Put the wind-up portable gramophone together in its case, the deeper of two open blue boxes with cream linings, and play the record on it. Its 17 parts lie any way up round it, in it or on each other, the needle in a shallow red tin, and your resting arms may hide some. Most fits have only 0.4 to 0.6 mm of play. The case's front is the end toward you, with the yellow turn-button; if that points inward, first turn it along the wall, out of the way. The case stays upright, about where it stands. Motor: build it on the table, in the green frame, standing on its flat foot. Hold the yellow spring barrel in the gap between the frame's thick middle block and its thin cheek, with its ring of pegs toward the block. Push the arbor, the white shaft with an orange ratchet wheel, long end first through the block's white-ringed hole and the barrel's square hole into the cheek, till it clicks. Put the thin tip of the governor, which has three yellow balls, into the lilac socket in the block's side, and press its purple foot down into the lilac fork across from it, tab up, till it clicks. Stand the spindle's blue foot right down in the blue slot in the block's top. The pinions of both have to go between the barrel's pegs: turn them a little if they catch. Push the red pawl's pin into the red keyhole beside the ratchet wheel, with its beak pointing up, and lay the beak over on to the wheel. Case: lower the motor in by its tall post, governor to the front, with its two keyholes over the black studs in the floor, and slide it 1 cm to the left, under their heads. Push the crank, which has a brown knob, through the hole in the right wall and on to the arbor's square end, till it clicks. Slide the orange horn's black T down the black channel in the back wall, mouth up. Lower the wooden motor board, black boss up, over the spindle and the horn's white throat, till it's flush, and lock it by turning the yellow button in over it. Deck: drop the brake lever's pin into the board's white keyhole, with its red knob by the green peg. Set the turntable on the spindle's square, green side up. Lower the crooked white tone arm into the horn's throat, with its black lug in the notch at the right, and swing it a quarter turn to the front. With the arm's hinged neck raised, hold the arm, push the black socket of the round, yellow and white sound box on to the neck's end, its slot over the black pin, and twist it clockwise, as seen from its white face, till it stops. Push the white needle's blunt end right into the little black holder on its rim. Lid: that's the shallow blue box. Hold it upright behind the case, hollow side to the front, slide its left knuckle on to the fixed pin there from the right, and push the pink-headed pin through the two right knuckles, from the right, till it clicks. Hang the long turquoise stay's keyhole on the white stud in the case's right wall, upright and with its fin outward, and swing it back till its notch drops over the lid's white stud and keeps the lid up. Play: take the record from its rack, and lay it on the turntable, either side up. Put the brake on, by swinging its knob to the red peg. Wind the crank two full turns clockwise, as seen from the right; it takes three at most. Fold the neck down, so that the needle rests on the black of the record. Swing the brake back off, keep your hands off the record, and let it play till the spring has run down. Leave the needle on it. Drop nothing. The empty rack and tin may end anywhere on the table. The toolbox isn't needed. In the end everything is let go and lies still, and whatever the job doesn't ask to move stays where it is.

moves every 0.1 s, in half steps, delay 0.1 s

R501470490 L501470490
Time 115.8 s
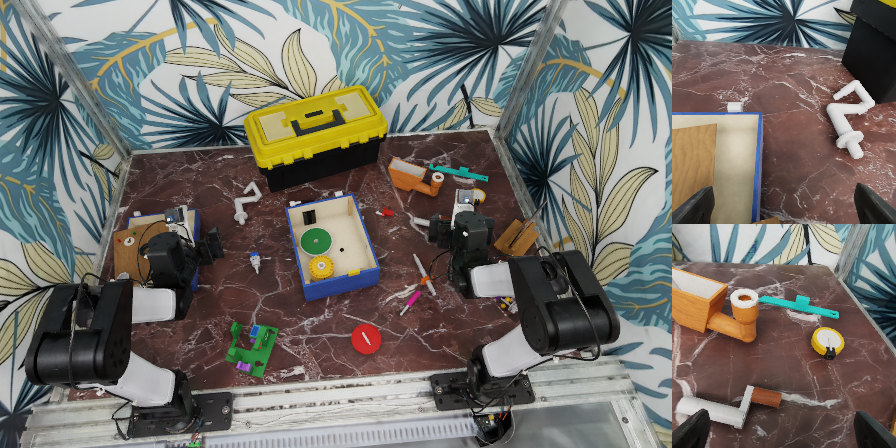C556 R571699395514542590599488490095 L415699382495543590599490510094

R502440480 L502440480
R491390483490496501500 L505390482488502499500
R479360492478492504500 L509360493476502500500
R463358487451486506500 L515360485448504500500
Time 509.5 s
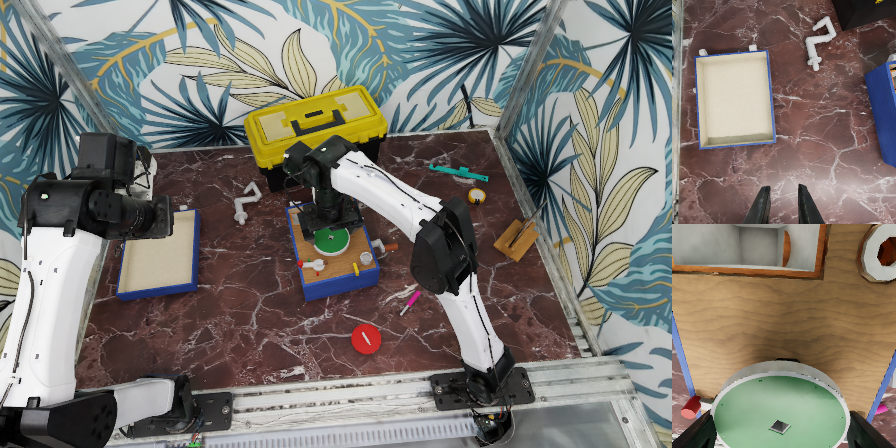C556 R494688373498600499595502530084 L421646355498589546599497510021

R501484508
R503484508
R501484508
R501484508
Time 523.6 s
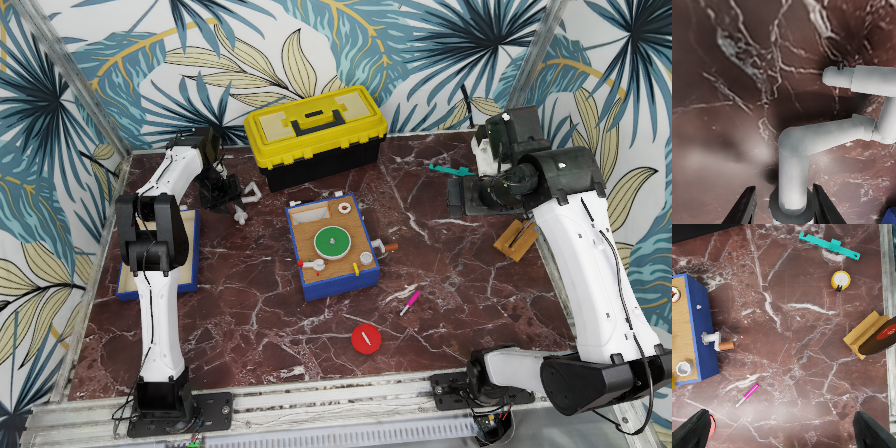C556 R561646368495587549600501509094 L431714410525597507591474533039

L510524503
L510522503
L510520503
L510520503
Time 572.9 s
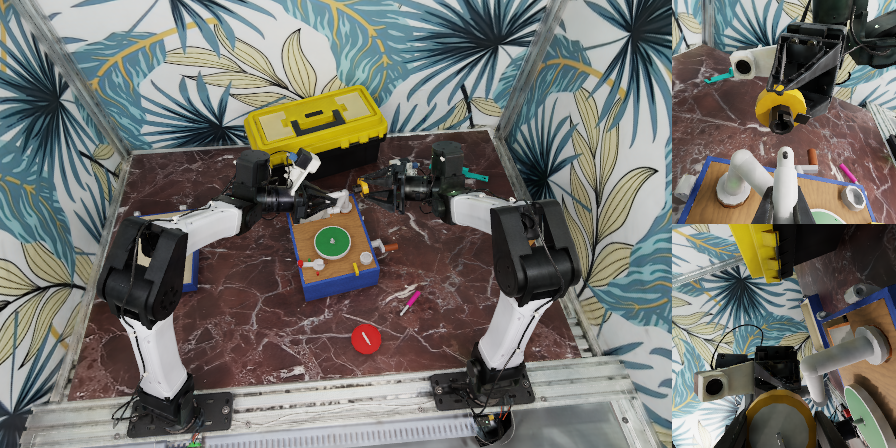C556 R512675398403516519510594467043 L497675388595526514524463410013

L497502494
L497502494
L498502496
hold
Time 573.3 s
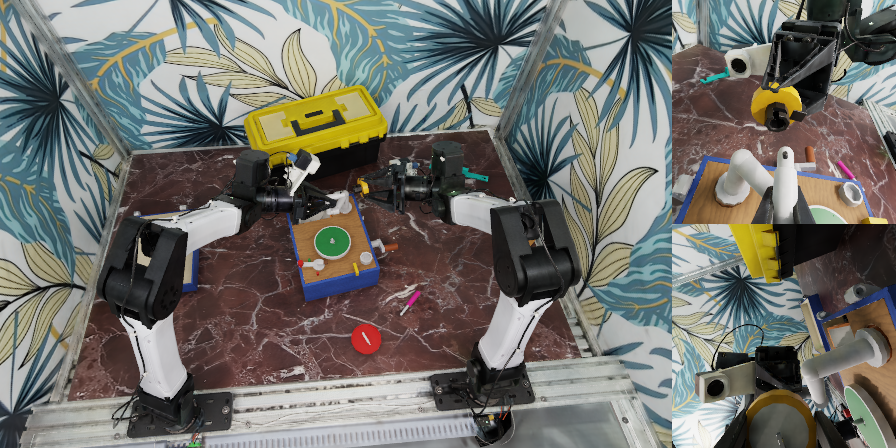C556 R512675398403516519510594467043 L497675388596526512522464409013

hold
R495500494498508500490
R491502487496514498490
R491502485498514498490
R493494485500516498490
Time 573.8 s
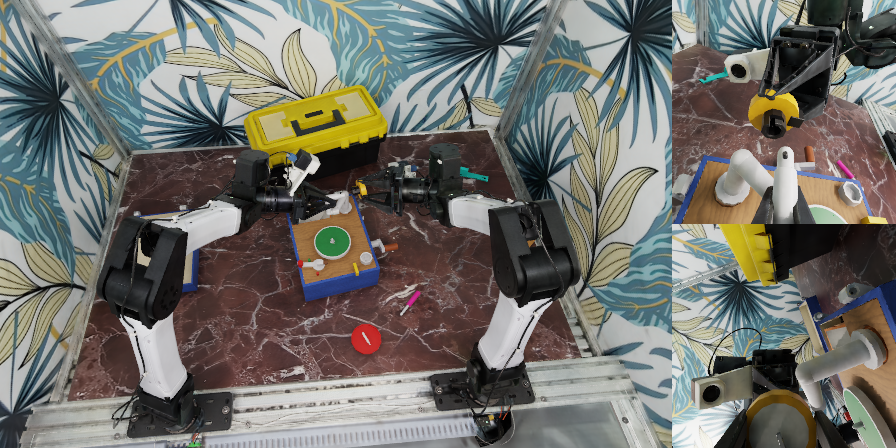C556 R511677397404518520510593464043 L497675388596526512521464409013

R495478490506516500490
R495474490508516501490
R493476489508512501490
R493478493508510501490
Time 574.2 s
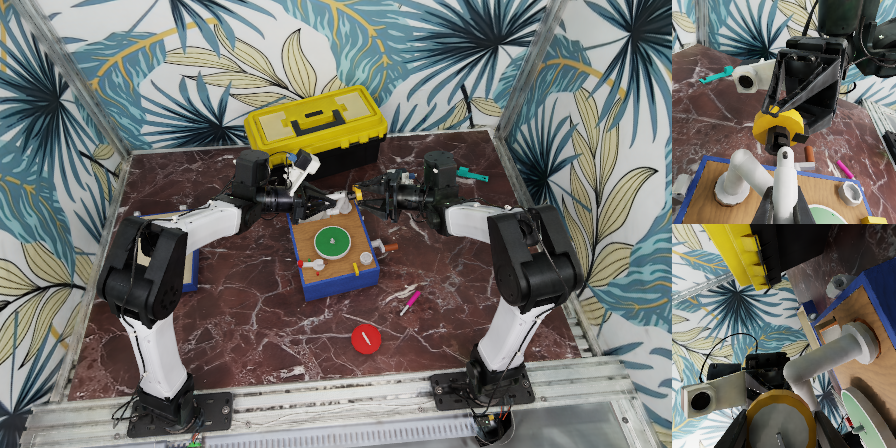C556 R509678396405520525509592461043 L497675388596526512521464409013

R496482496508508503490
R500482494508506503490
R504482494508504503490
R504480494508502503490
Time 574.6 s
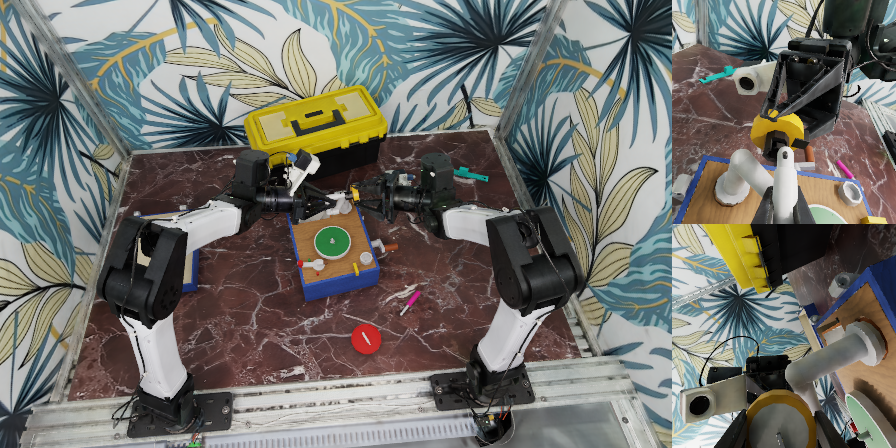C556 R508678396406520528508591460043 L497675388596526512521463409013

R504482494508502501490
R505482492508502501490
R504482494508502501490
R502488496506500500490
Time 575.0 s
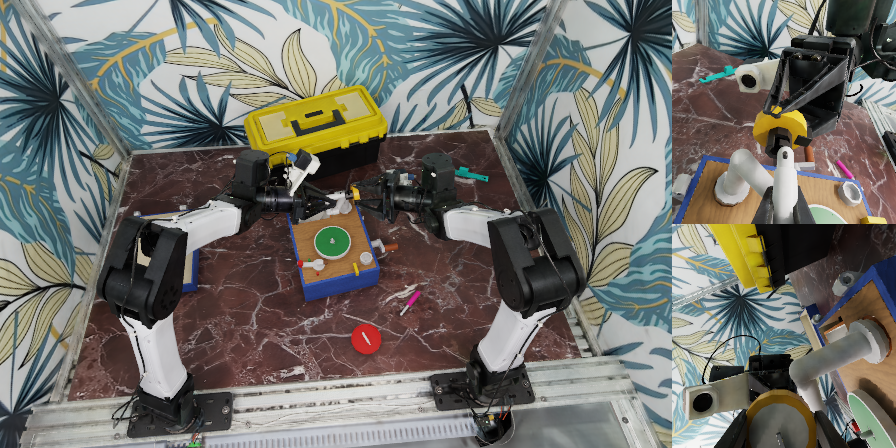C556 R508676395406520529508592462043 L497675388596526512521463409013

R500496500
hold
hold
hold
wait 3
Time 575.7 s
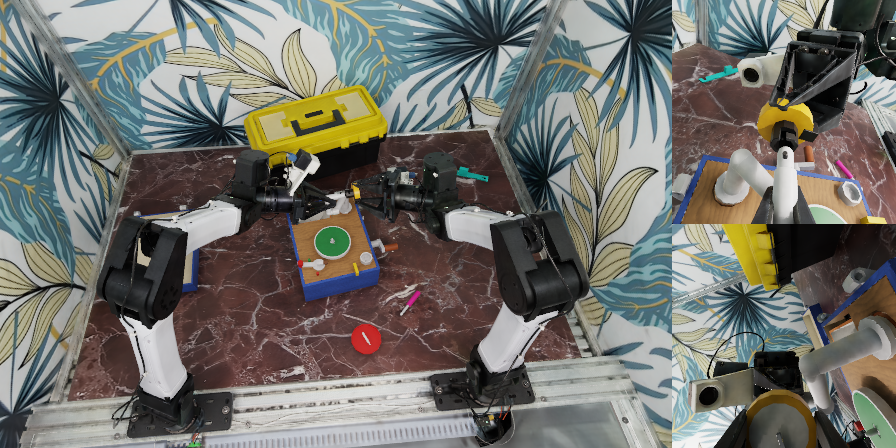C556 R508675395406519529507593464043 L497675388596526512521463410013

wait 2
R498502498
R494502498
R490502495
R486500495
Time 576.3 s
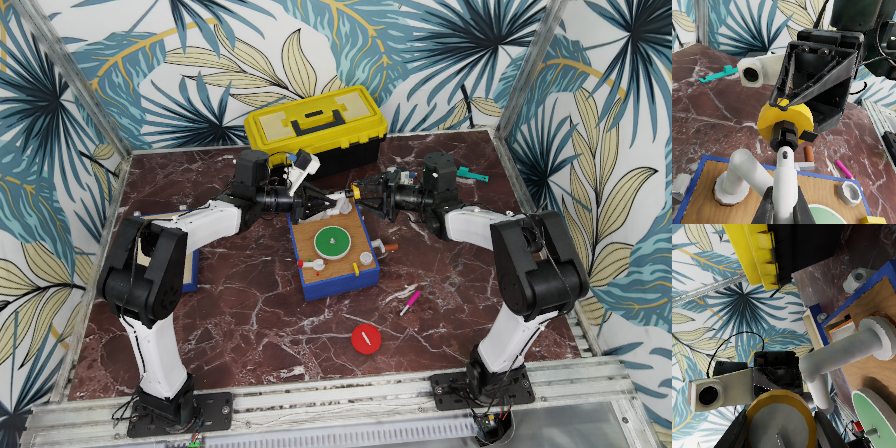C556 R508675395406519529507593464043 L497675388596526512521463410013

R486500497
R486500497
R488500499
R486500499
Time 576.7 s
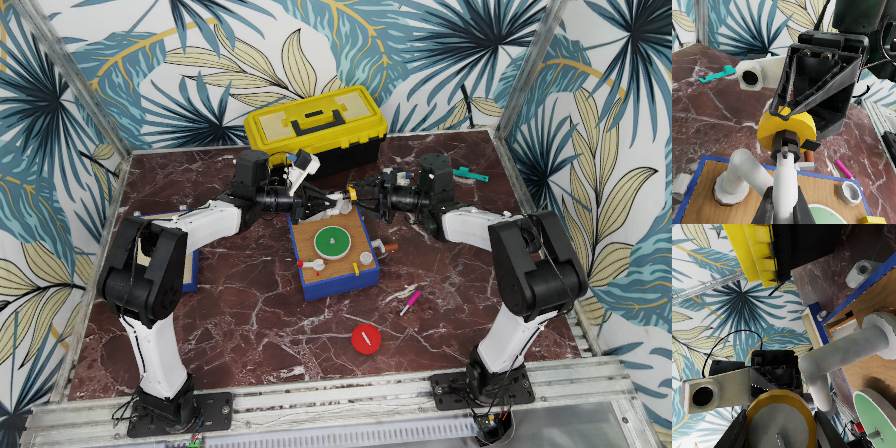C556 R506675394406519529508593465043 L497675388596526512521463410013

R486500499
R486500499
R490500499
R492500499
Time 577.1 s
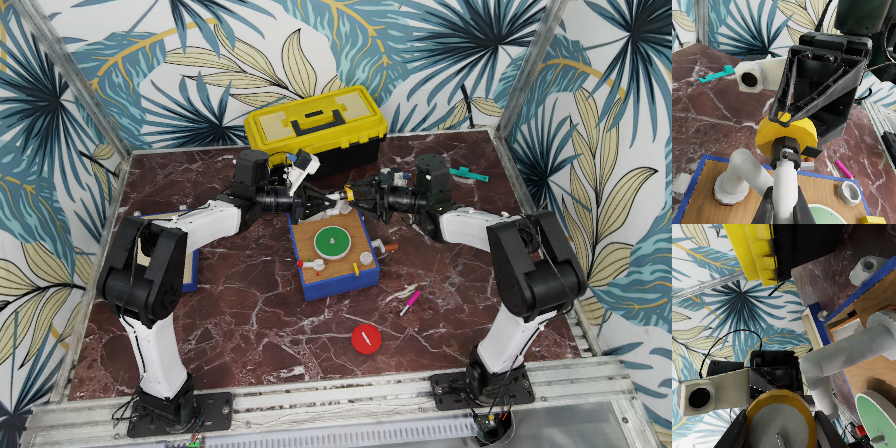C556 R504675394406519529508593465043 L497675388596526512521463410013

R492500499
R492500499
R492500497
R492500499
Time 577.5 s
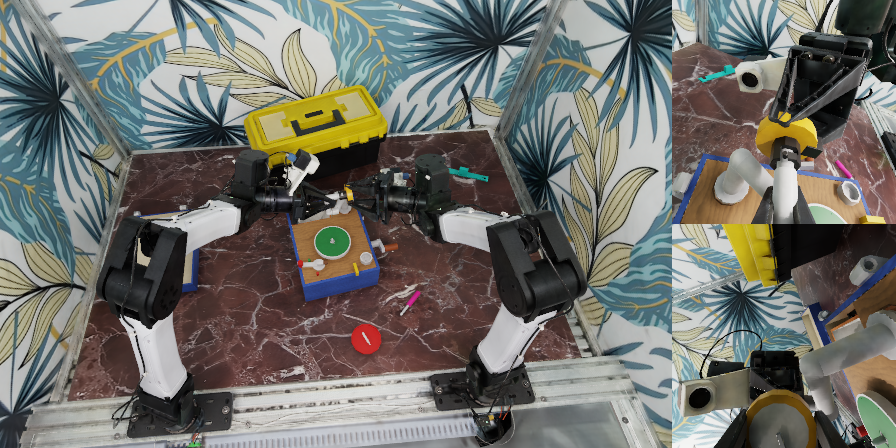C556 R504675394406519529508593465043 L496675388596526512521462410013

R494500500
R494500498
R496500498
R496500498
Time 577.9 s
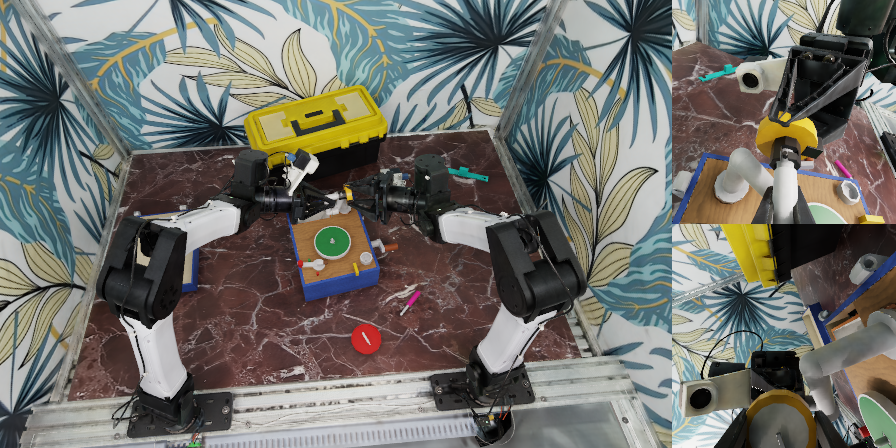C556 R504675394407519530508593464043 L496676388596526512521462410013

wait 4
R498500500
R496502500502498502490
R490502495 L504502496500500500490
R487502491502496502490 L509500493500502500490
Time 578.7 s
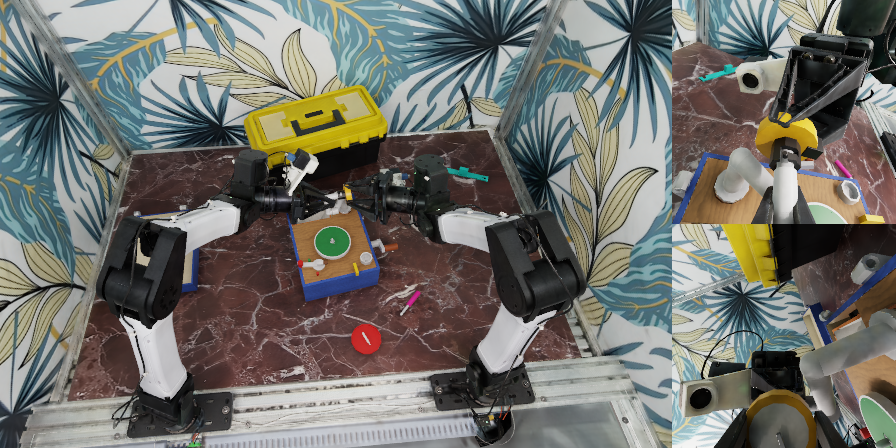C556 R504675394406519530507593464043 L496676388596526512521462410013

R487502491 L508500495
R483500487500492502490 L513502491
R479500482498490502490 L515500489500504500490
R476500478498488502490 L517500487
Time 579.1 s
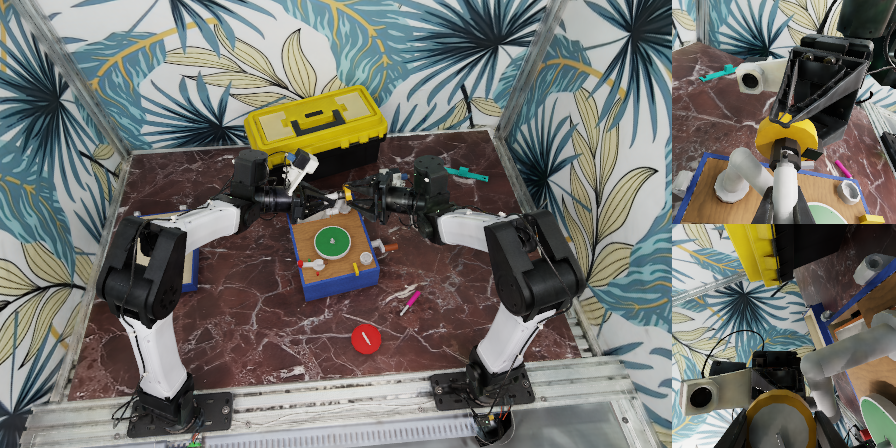C556 R503675394406518530507593465043 L496676388596526512521462410013

R476500476498488502490 L519500486
R476500476492486501490 L519500488
R476500476486482501490 L517500487
R476500476498486506490 L519500488
R476500476511490509490 L519500488
R476500476512492505490 L519500488
R476498476510494499490 L519500488
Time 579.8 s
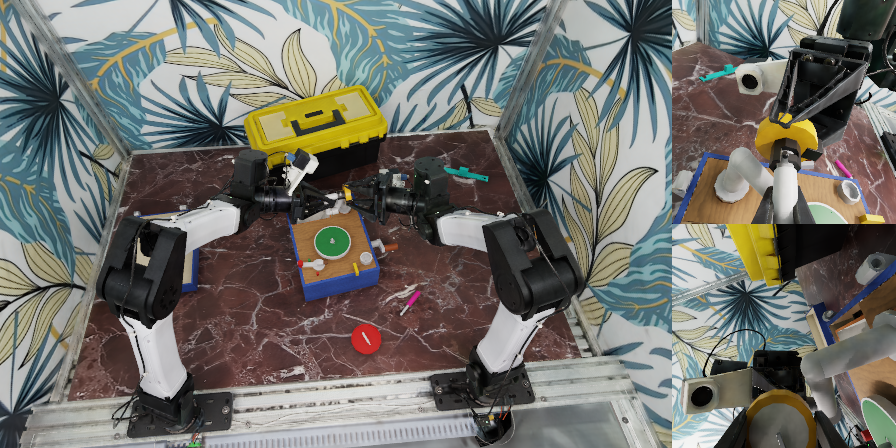C556 R503675394406516531505594466043 L496676388596526512521462410013

R476498478493488491490 L519500488
R478500478481484488490 L519500488
R478500478487486493490 L519500488
R478500476494488500490 L519500488
